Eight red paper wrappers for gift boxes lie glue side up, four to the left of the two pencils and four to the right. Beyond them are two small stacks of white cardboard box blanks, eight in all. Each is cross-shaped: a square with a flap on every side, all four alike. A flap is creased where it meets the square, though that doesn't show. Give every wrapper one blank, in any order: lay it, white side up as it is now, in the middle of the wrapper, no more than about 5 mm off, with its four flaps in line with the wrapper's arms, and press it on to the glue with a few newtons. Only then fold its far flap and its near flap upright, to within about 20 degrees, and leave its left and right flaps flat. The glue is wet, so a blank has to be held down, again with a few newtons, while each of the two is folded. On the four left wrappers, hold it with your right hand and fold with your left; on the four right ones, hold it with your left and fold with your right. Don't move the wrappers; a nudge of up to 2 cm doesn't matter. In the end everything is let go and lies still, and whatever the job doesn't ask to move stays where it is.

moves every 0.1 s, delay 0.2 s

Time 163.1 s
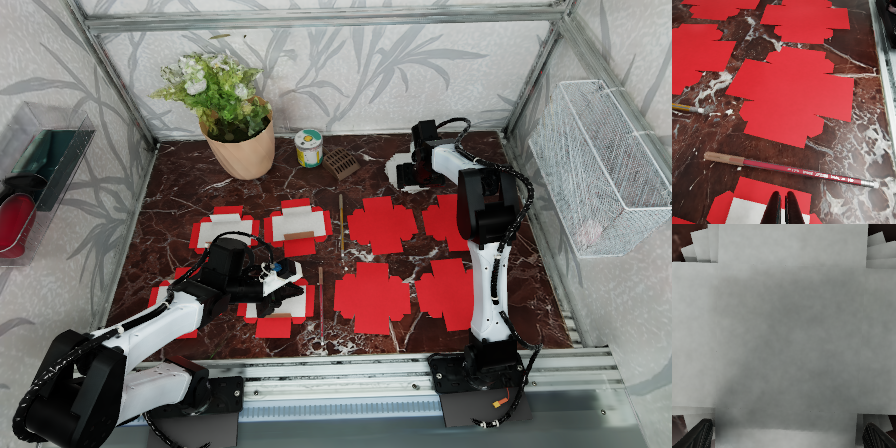C558 R551720426497592539600501505084 L474698332582554519522501402002

R499501498
R499501498
R500501498
R500501498
R500501498
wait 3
R500499500500500500491
R500499499500500500491
R500500500500500500494
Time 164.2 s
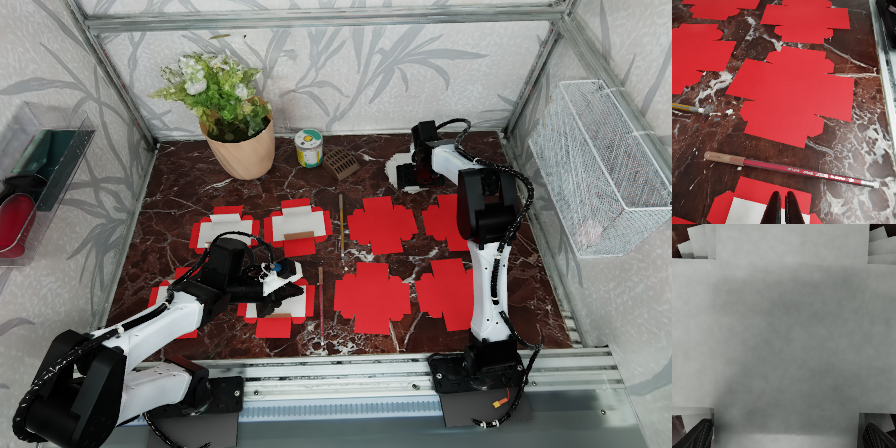C558 R551720425498592538600501505083 L474698332582554519522501402002

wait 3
R500499500500500500506
hold
R500493500
R500488500
R500475500
R500462500
R499450498
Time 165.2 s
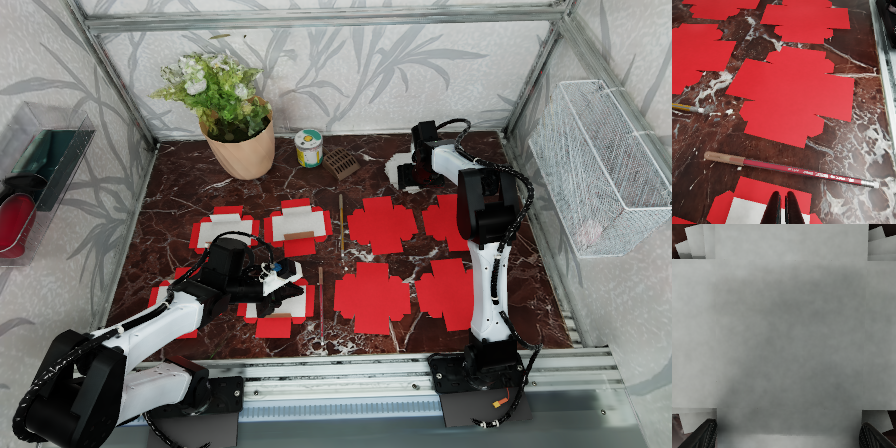C558 R551720425498593538600500505079 L474698332582554519522501402002

R497440499505500500500
R492442488506500501500
R488448478506501501500
R480463461505501501500
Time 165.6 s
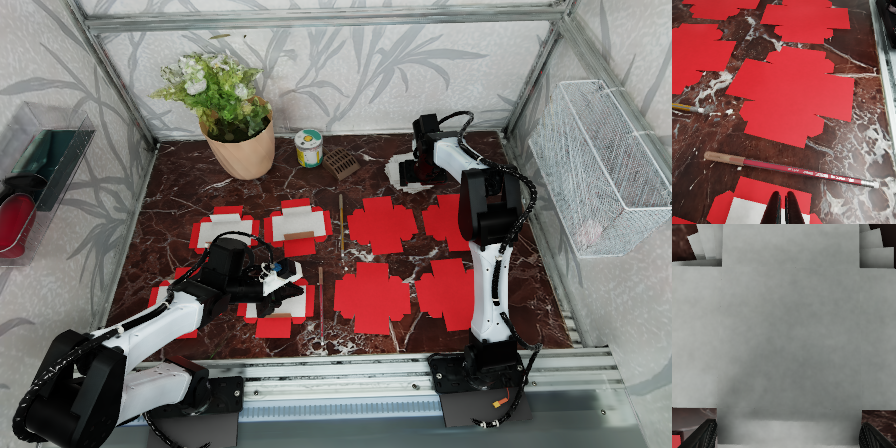C558 R552713422499594534600500504079 L474698332582554519522501402002

R475479449503502501500
R472488440503503500500
R471488439506505500500
R469486436508506501500
